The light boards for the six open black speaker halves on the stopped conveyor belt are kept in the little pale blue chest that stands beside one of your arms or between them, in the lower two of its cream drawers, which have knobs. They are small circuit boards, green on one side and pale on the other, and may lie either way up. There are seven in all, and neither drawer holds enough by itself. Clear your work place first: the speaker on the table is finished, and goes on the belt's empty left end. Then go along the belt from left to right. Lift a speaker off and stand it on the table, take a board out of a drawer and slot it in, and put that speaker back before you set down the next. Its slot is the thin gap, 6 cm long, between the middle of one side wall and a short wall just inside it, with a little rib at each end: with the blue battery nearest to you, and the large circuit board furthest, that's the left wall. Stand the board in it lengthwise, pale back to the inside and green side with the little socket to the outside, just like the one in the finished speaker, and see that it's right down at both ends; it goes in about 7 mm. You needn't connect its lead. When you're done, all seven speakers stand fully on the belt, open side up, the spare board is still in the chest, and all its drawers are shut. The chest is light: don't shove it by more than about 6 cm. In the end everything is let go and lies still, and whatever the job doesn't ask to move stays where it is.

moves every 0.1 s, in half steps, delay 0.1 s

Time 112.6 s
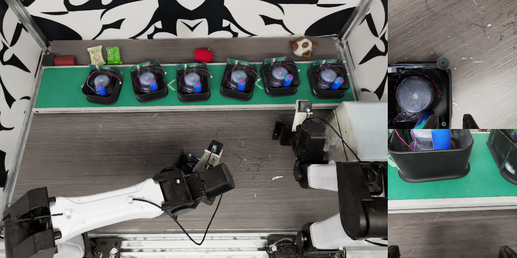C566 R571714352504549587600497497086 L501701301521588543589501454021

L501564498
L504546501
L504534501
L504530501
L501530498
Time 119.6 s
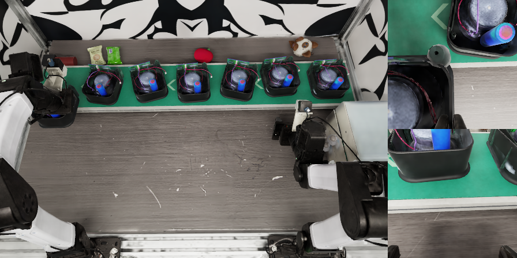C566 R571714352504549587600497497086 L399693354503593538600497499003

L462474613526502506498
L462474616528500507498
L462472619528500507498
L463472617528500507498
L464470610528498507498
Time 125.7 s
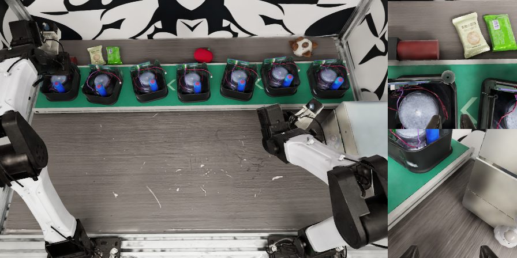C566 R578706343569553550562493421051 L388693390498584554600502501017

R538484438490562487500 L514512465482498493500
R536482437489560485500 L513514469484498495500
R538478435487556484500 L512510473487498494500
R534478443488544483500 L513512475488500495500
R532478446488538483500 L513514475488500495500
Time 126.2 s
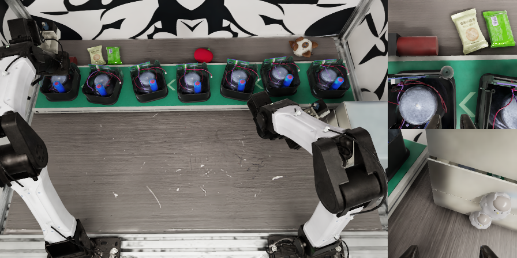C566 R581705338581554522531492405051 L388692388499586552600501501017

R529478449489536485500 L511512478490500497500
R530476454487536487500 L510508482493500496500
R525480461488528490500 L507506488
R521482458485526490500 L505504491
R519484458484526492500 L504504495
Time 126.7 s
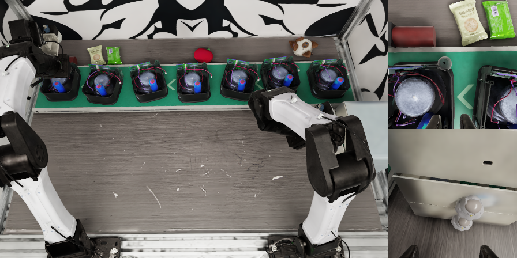C566 R583703334585552506511492401051 L389693386500588548600500501017

R515486466484520492500 L501504498
R514486470485514490500
R513486472484508492500
R512488476485504493500
R511488478485502493500
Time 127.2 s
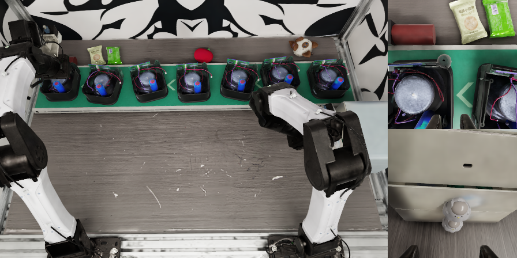C566 R584702332586551497502491400051 L389693385500588548600500501017

R511488480485502493500
R510490482486502491500
R507492485489502494500
R506492489491500495500
R504492495
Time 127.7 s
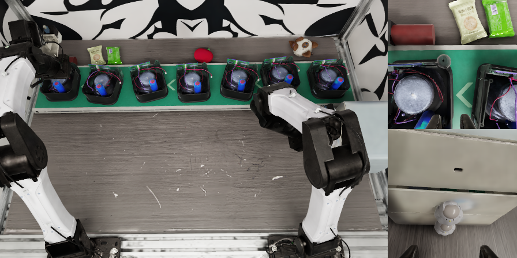C566 R585701330587549494501486401051 L389693385500588548600499501017

R503494500
hold
hold
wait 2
R511506506501496498500
R521512509501492498500
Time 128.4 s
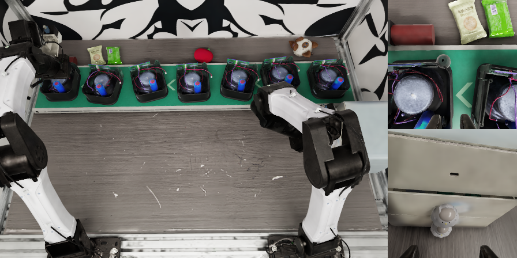C566 R585700330587548493500484401051 L389693385500588548600499501017

R532520508502490501500
R535522508502490501500
R528514513506490502500
R520506516509492502500
R517502514509492502500
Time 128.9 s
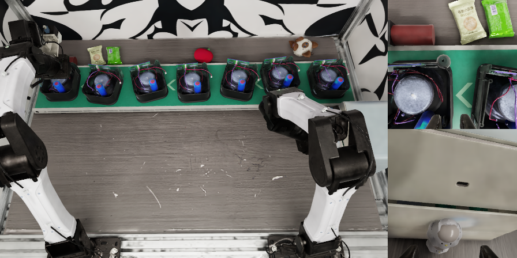C566 R592705329588547493503481402051 L389693385500588548600499501017

R515502510509494502500
R516502508509496502500
R511498509509496502500
R509498508510496500500
R511498506510496500500
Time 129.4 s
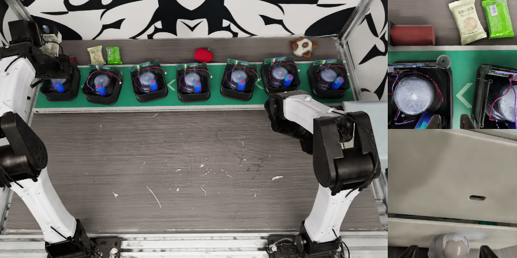C566 R595707330588548494504481402051 L389693385500588548600499501017

R512496505510496500500
R508494506509498502500
R502490507509498502500
R499490507509498502500
R499490507510498500500
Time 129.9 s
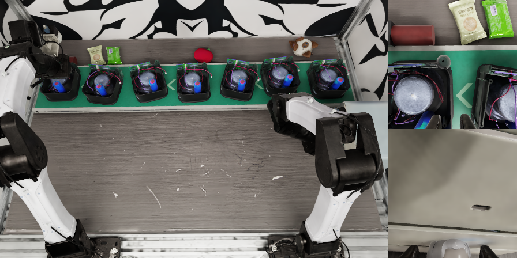C566 R596708330588548495505481402051 L389693385500588548600499501017

R499490507510498500500
R499492504507498501500
R499496502
hold
hold
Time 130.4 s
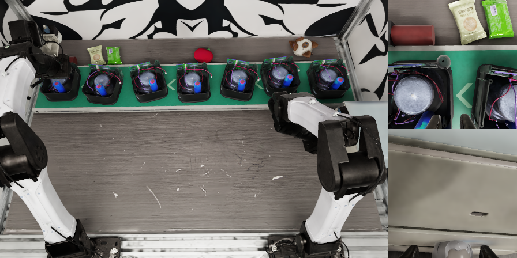C566 R596706331587549497506485401051 L389693385500588548600499501017

hold
hold
hold
R501500498500500500476
R501500498500500500476
R500500500500500500487
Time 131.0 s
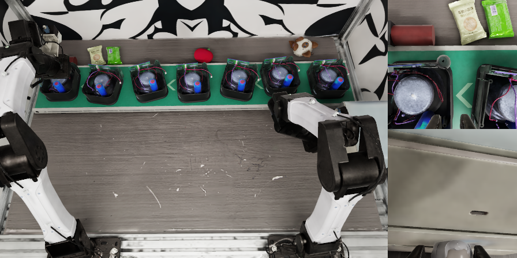C566 R596706331587548497506484401038 L389693385500588548600499501017

R499500502502500501493
R492500501502500501493
R484500500502500504493
R462500500500502516490
R440500497500504526490
R417502497498508540490
R406504495498510550490
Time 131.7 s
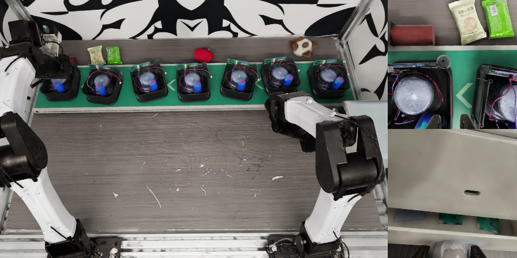C566 R593706331586551497506484401035 L389693385500588548600499501017

R424510495497510544490
R423516493499510546490
R421522492498510547490
R415524493498512550490
R425524493499512546490
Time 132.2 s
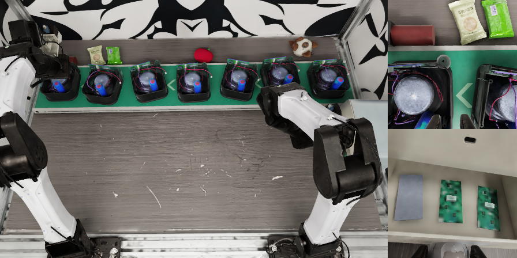C566 R584703331578563496508484402035 L389693385500588548600499501017

R430526494499512543490
R434524495500510538490
R437522495499510536490
R439520496501510534490
R441518496502510533490
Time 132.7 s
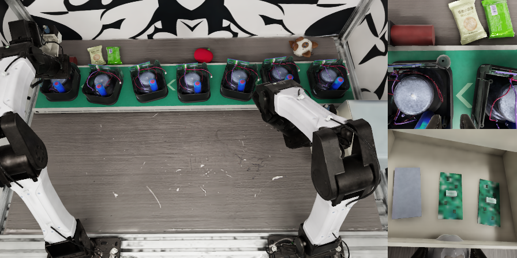C566 R577704330570571494508483402035 L389693385500588548600499501017

R447516498502510530490
R449514499503510525490
R449512499502510523490
R454512499504508521490
R460512501502508520490
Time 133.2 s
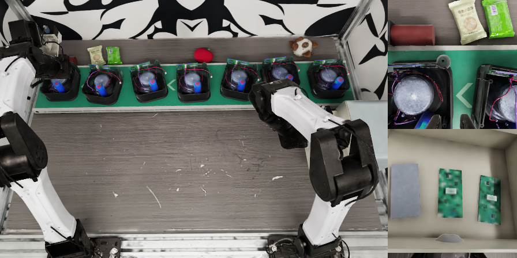C566 R573705329566574493508483402035 L389693385500588548600499501017

R467512502503510518490
R469512503503510518490
R469512503503510518490
R469512503503510518490
R472512503503508515490
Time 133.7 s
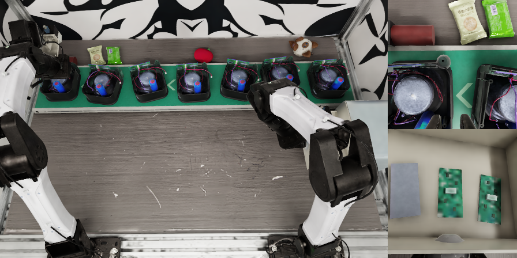C566 R572705329565576493508483402035 L389693385500588548600499501017

R477514502503508513490
R483514502502508510490
R487514503504506508490
R493512502502506507490
R496510502
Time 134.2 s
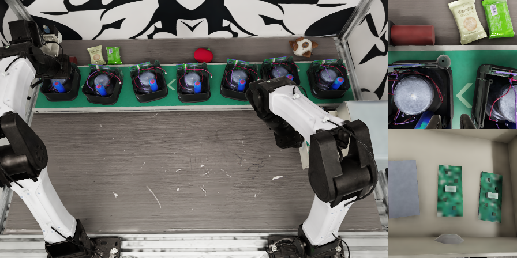C566 R569705329561579492507484401035 L389693385500588548600499501017

R499508502
R500504500
hold
hold
hold
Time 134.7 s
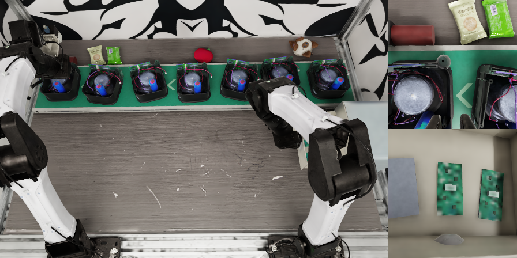C566 R568706329559580491506485401035 L389693385500588548600499501017

R500500500501500498522 L519498492499502502505
R497500500501500498522 L537496486497504500505
R504494498497496495515 L559492479497508500500
R514488493492490488500 L579478477502510501500
R518486491489488485500 L570462477506508502500
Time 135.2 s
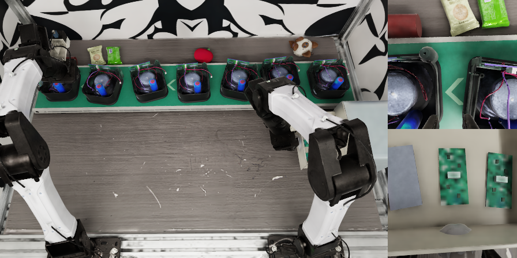C566 R566708331554584492501490401055 L395699383503590543600498497021

R518480491489488485500 L569446482512506505500
R513474490489488485500 L566442489516504505500
R513472490487486484500 L559448491515504504500
R511466486486486483500 L553454495512502505500
R512464482484486482500 L548456501510502503500
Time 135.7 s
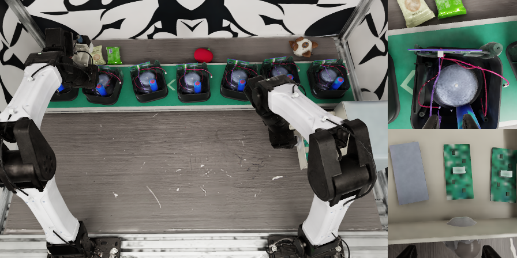C566 R564707332552585494500492400055 L412698379507590543599498489021

R514464480484486482500 L544458500510502503500
R515468479482486480500 L537458499509502502500
R518470478481486482500 L526458500509500502500
R518472478481488482500 L518458500509500502500
R521474478481488482500 L514458499509500502500
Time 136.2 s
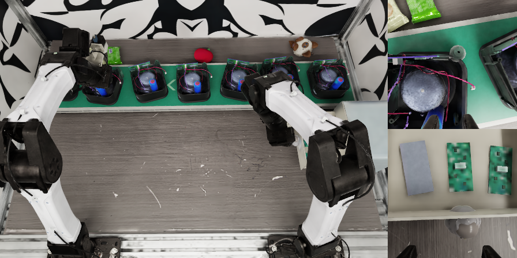C566 R562704333552585495501493400055 L422697379509590543599498484021

R521476478482486480500 L513458500509500502500
R521478478482486480500 L513460500509500502500
R519478480482486480500 L513460500507500504500
R521476481482486480500 L513460500507500504500
R522478482481486482500 L507460501509500502500
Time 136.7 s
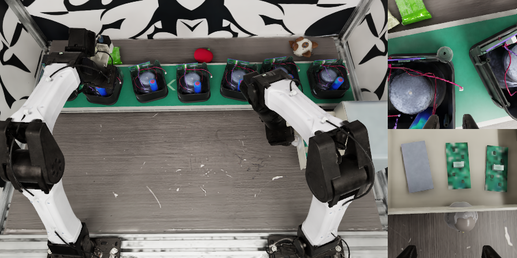C566 R561703333552585494500493400055 L425697379509590543598499482021

R524482481481486482500 L502460501507498501500
R525484479481486482500 L496460502507496501500
R525484479482486480500 L496460502507496501500
R525484479482486480500 L496460502509496502500
R524486483484486482500 L496460502509498502500
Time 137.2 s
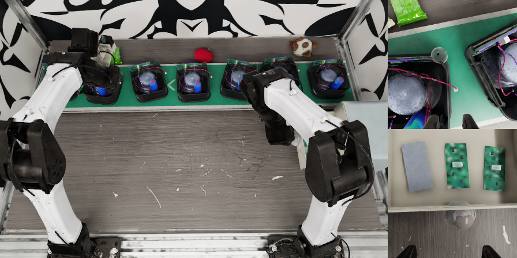C566 R561702332552585493500492400055 L427697379509590542598499481021

R520486488487488484500 L496460502507498501500
R518488494492490488500 L496464502507498501500
R511492496496494492500 L497476503
R506496499 L500492500
L500504500
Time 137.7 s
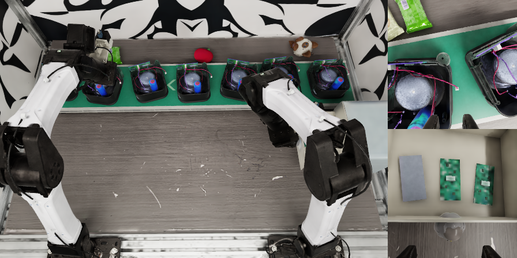C566 R564700330559580491505485401055 L426692379509588546598500482021

L500508500
L500506500
L500506500
L500506500
L500506500
L500506500
L500506500
L500506500
L502506501
L500504500
L500506500
L500506500
L502504501
L500504500
L500506500
L502524501
L502544501
L502562501
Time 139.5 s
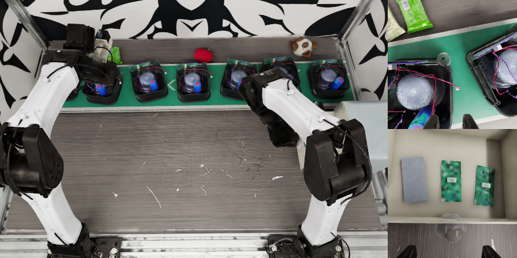C566 R564700331560580491506485401055 L426692379508588546598500482021

L500568500
L501560506
L501548508
L501540508
L501534506
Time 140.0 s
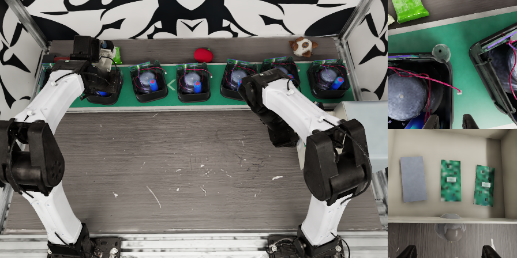C566 R564700330559580491506485401055 L426702379508589545598500482021

L500534503
L500534503
L500532500
L500532500
L500532497
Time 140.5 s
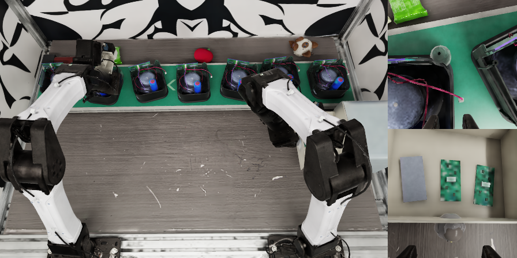C566 R564700330559580491506485401055 L426705380508588547598500482021

L500530497
L500526497
L500522497
L500520497
L500518497
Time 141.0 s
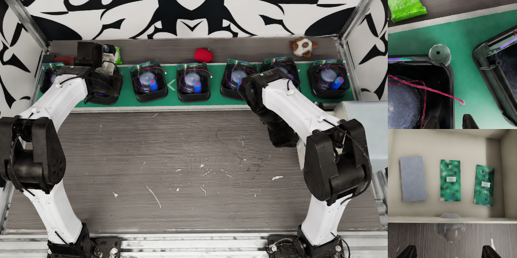C566 R564700330559580491506485401055 L426707380508588547598500482021

L499520494
L499518494
L500512497
hold
hold
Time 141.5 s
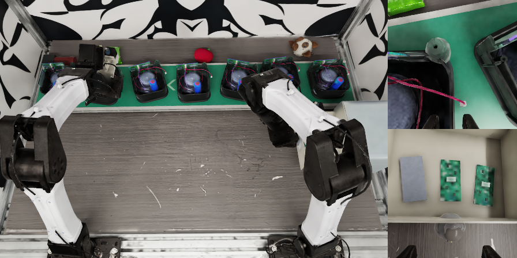C566 R564700330559580491506485401055 L426710379508589546598500482021

L499496502
L500496500
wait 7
R503490500499492502461 L500496500500498500479
R504482498500484503461 L500496500500498500479
R508466496501468506480 L500496500500500500493
R510450498502456507500
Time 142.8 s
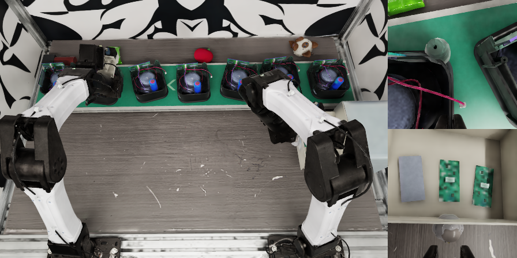C566 R564700329559580492509484402017 L426710379508589546599500483003

R512442502504446508500 L500488500
R512440505503440505500 L500480500
R515444507502436504500 L501464498
R516446508500436503500 L501446496
R518446510502436501500 L506436477502496501498
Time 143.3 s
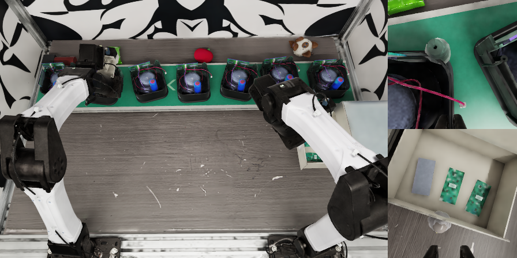C566 R566690326552585510539487409017 L426710379508589544599500483003

R515446510502436501500 L510428462504494501498
R513458513500442503500 L517428439507492501498
R507470516500446503500 L517428429512492502498
R503482518499452504500 L512432438516490503498
R499490520501454506500 L512436445519490502498
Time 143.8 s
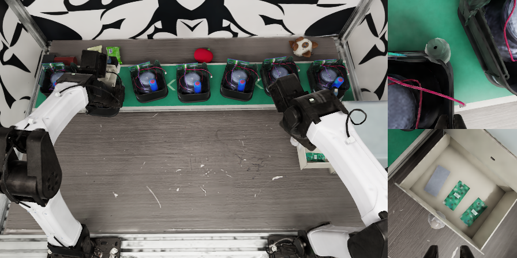C566 R569681326544586526567488427017 L430707365508592538599498486003

R498492522502456507500 L510442446520490504498
R497494523505456507500 L510446444520490504498
R494492523506466505500 L506448474523492503498
R495490525506464505500 L508450478523490503498
R498488524508462506500 L513456472523490503498
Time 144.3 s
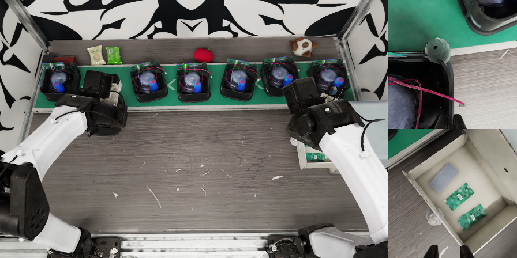C566 R570681325535588532582488444017 L434704348506593537599498489003

R504488521508460506500 L517460454520490504498
R509484518506456508500 L528472453520490504498
R509480518508452509500 L534482461522486502498
R507482516509454508500 L530490476520484504498
R510494516509446508500 L533504491519482502498
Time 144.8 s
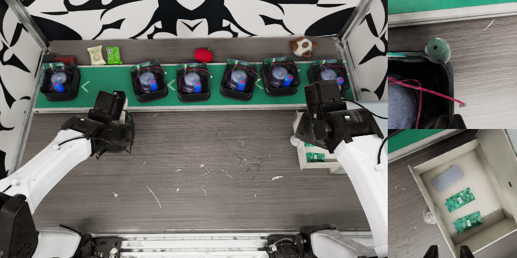C566 R574681325524590536592491461017 L441706334504592538600499492003

R513504519508440509500 L536512506522480502498
R517530524506440508500 L528512520523482501498
R509542533508442509500 L516512528522484502498
R502546538509446508500 L506506533519488502498
R500526541513458506500 L499496536517490504498
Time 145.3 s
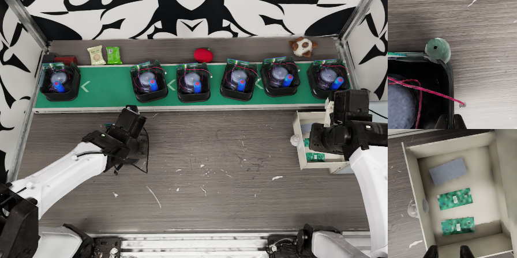C566 R579688323509593536599496486017 L448713329502592539600499497003

R500520544515464504500 L496494533517492504498
R501516542516470503500 L495496532517494504498
R505518538515474504500 L493498528516496505498
R505516535513478503500 L493498525513496506498
R503506534513482503500 L493492528513496506498
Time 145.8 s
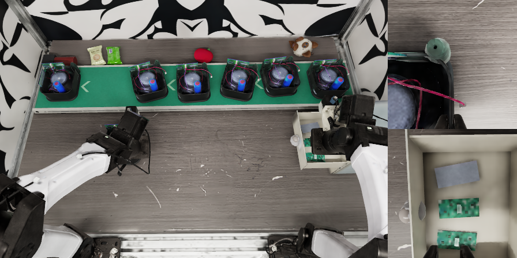C566 R580695325500593536600499502017 L448716330501591541600499500003

R499498533513486503500 L494494529513498506498
R499492530513490503500 L493498528513498506498
R500492526512492502500 L494502526513498506498
R501492524512494502500 L494504523513498506498
R501494524512496502500 L495506519511498506498
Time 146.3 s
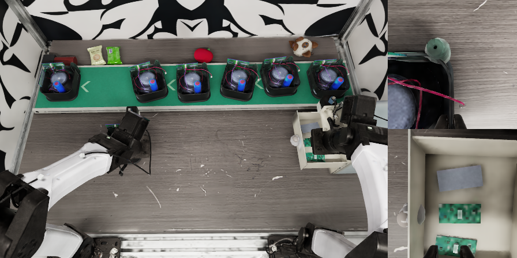C566 R580696326498593538600500507017 L448717331501590543600499501003

R501494521509496502500 L495504516509500505498
R500496513507498501500 L495502512506500505498
R499498507 L497500510505500504498
L497500510
L495500509
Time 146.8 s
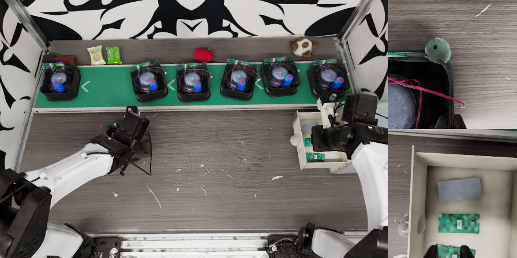C566 R580696329496591542600500509017 L448718332499589545600500502003

L497500510
L499500507
L498500506
L497498503
hold
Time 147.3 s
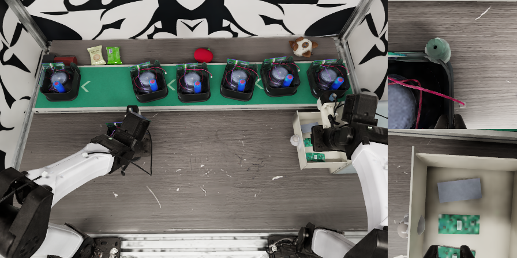C566 R580696329496591542600500509017 L448718333499589546600500502003

hold
hold
hold
hold
hold
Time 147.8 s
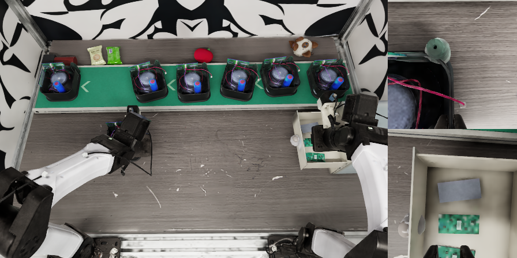C566 R580695329496590542600500509017 L448718333499589546600501501003

hold
R501500498490502500500 L499498502502500501515
R501502498483504499500 L499498502502500501515
R504500498470506499500 L500500500500500500511
R504498501462510500500 L504502495
R505494497454512499500 L505492494
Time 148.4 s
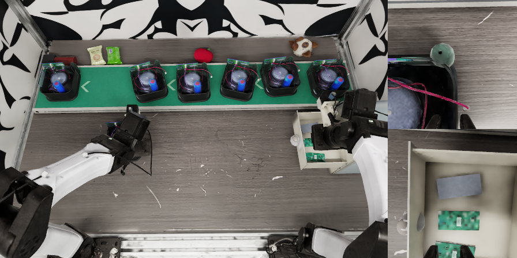C566 R581696329497594535600501507017 L447717334497588548600503501017

R509494486450514498500 L505480494
R509498474446514497500 L508462494
R508500462443514497500 L511442496
R499506448443514497500 L510434498
R492510437443512497500 L505440494
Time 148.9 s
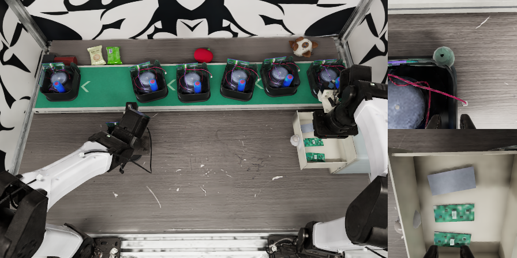C566 R582694330498600509600502500017 L448713335497588548600503501017

R490508443456510497500 L502464488
R491512454467506499500 L500478487494500498500
R495516465476506498500 L500484487494500498500
R497520472481504498500 L502482491
R496524473481502498500 L505476494
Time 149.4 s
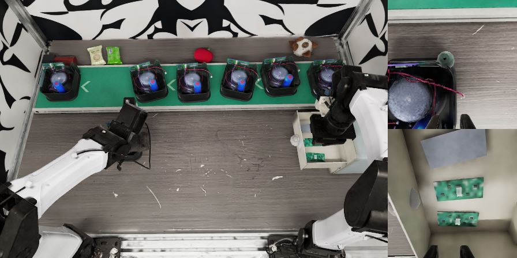C566 R581696323498600491600502495017 L447707334496588547600503501017

R496522476481502498500 L505478497
R498522483486500499500 L505482497
R500524484487500497500 L505486497
R500528484488500498500 L507486498
R500526487488500498500 L507486498
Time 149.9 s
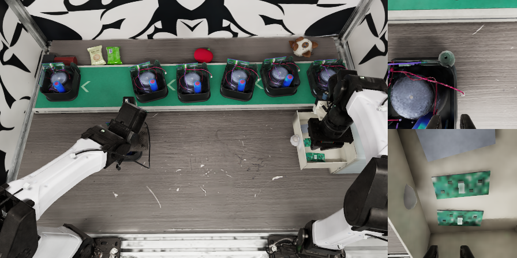C566 R580698321498599487600502494017 L447706334496588547600503501017

R500520490491500498500 L507488498
R501514493491500498500 L505492497
R501512493491500498500 L503498497
R501510493491500498500
R501510493491500498500
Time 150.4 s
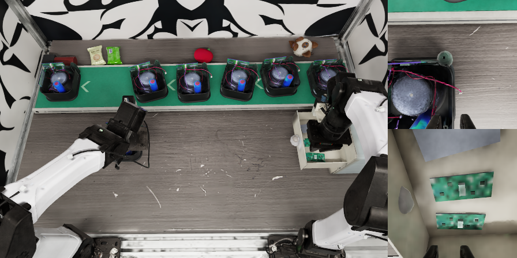C566 R580700321498599487600502494017 L448704334498588547600502501017

R501508493491500498500
R501504493494500498500
R501500493
R499498494
R499498494
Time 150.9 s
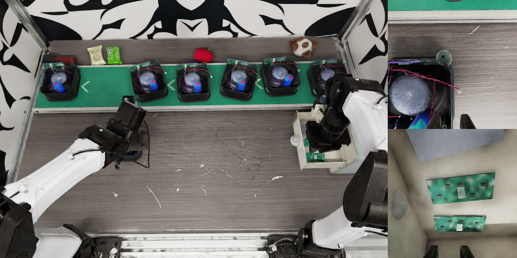C566 R580702320499599484600500494017 L448705334498589546600501501017

R498498496
hold
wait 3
R502502501504498498500
R506506502507498498500
R507512504512496495500
